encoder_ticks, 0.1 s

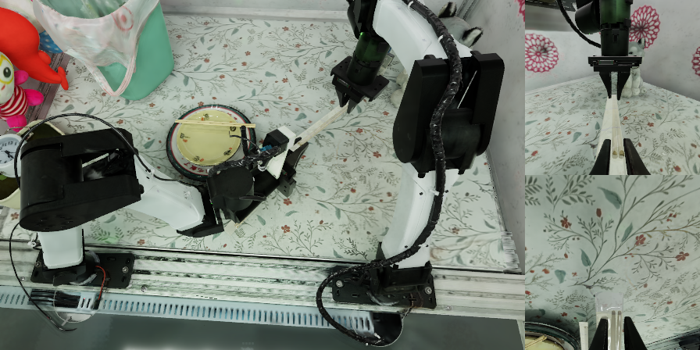R joints 9 119 103 -81 -6 48, 369 -231 109, -9 7 -99, -64 -77 0, 13. L joints -71 116 43 71 -30 -1, 240 -123 142, 76 -65 -2, -65 -76 0, 13. Camera -98 -76 717, 43 3 -90, 6 -100 -1
2149,3397,3223,1121,1981,2595,13,1246,3364,2535,2860,1704,2042,13

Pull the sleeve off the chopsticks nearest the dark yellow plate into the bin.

2149,3397,3223,1121,1981,2595,0,1247,3365,2539,2858,1705,2042,0
